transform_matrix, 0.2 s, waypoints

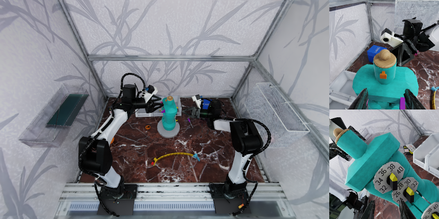R 410 -73 219, 12 99 0, 69 -8 -72, 30. L 401 77 317, 30 -92 -25, -95 -31 0, 44. Camera -120 57 887, 63 -1 -77, 0 -100 1
right matrix: 0.718 0.686 0.116 0.410 -0.081 -0.083 0.993 -0.073 0.691 -0.723 -0.004 0.219; gripper: 0.030
left matrix: 0.079 -0.952 0.297 0.401 -0.234 -0.307 -0.923 0.077 0.969 0.003 -0.247 0.317; gripper: 0.044

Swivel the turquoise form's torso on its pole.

right matrix: 0.715 0.689 0.123 0.410 -0.081 -0.093 0.992 -0.073 0.695 -0.719 -0.011 0.220
left matrix: 0.085 -0.952 0.294 0.409 -0.231 -0.306 -0.924 0.061 0.969 0.011 -0.246 0.312; gripper: 0.064
